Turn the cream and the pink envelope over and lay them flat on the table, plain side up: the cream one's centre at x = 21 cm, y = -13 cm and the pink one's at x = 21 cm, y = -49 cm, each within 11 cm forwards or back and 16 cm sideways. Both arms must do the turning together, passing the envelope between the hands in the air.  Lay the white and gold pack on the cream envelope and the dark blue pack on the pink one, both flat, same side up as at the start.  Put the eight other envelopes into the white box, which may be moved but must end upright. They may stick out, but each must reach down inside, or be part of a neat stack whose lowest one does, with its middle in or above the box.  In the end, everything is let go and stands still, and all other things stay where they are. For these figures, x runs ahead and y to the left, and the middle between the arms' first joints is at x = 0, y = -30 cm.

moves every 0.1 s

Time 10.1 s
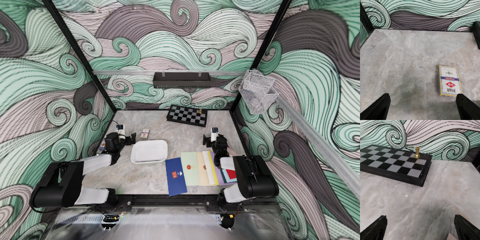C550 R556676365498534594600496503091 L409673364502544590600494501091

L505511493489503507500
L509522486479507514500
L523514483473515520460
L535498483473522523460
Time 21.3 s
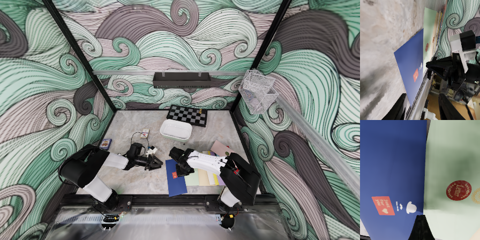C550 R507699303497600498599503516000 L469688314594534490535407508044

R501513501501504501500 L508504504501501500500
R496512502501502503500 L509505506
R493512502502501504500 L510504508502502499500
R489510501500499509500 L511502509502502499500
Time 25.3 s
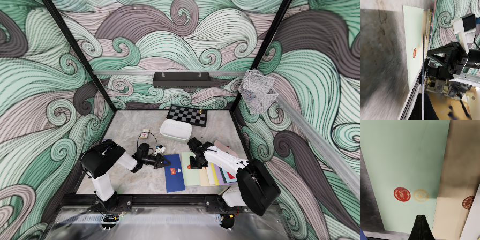C550 R527694312495600499600505501000 L482685317597524492525404508002

R517502510500504494500 L474477572509466501499
R499499505501502501500 L470484587507460506499
R493497503501500503500 L462482594507457508499
R493496503501500503500 L455478597508455508499
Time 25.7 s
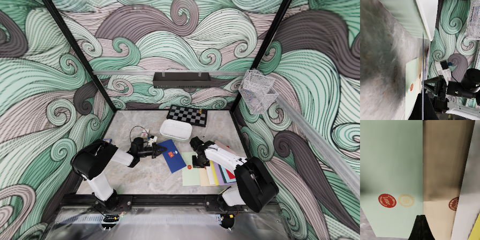C550 R531696313499600498600501498000 L474680341592527529526404509002

R493496503501499503500 L446475590507455508499
R493496503501499503500 L439474585506455508499
R493496503501499503500 L432469578505455507499
R493496503501500503500 L428465573504455506499
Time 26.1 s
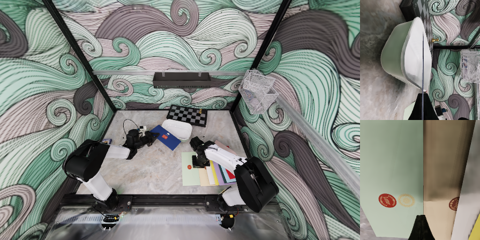C550 R531695313499600498600501498000 L459673366569530566528405514002

R493496504502500503500 L423460565503455506499
R494496504502499503500 L418458559501455506499
R495497504 L417455548498455505499
R497497503 L417453539496456504499
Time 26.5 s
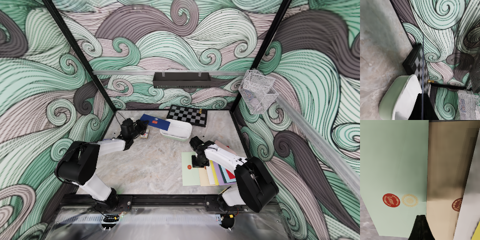C550 R530695314497600499600503498000 L439660385535531589525406523002

R499498502 L431447525492460503499
R499498501 L444442514489464501499
R500498501 L479440498486476500499
L506442486484485498499
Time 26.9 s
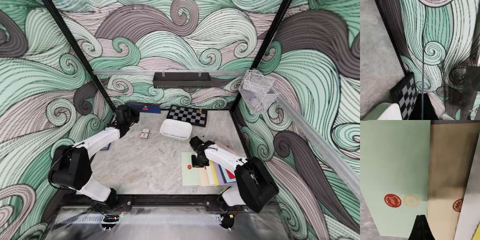C550 R529695314496600499600504498000 L429639393507535593516407534002

L543465474479500498499
L568486467476510498499
L575512465475515500499
L575531468475516503499
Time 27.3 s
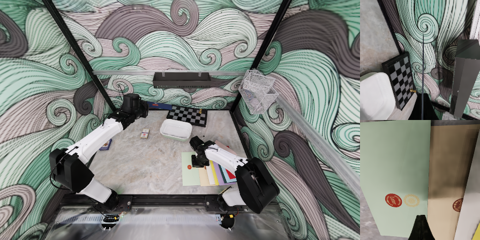C550 R529695314496600500600504498000 L452626386519547586518412544002

L565549481481514510499
L557552492489511515499
L545560499495508515499
L536564505499505513499
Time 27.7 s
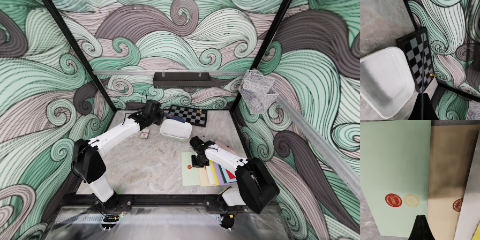C550 R529695314496600500600504499000 L474644382526562574535422553002

L519563506501502509499
L506564505501500507499
L496554502500499505499
L493541501500499502499
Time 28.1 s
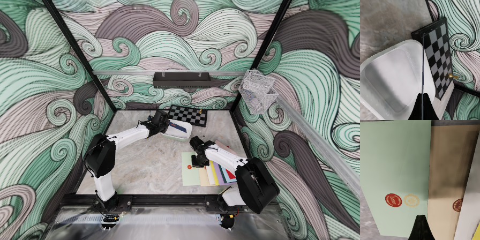C550 R529695314496600500600504499000 L477666381523567570541428555002

L493524500500499500499
L493516500499499499499
L495509501
L497507500
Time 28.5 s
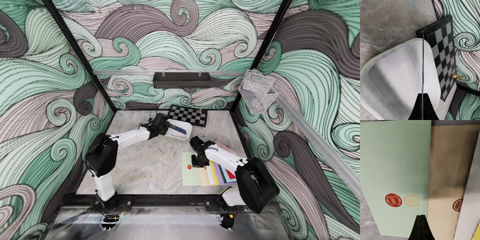C550 R529695314496600500600504499000 L477669380524567570541427555002

L496508500
L496508499
L495509499
L495509499
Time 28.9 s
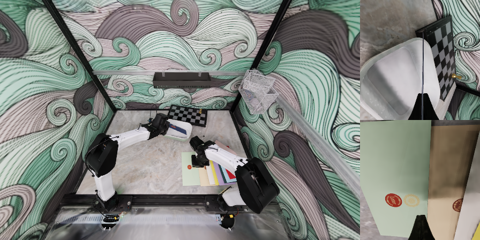C550 R529695314496600500600504499000 L477670380524567570541427555002

L495508499
L496505500
L497501501
L498499502
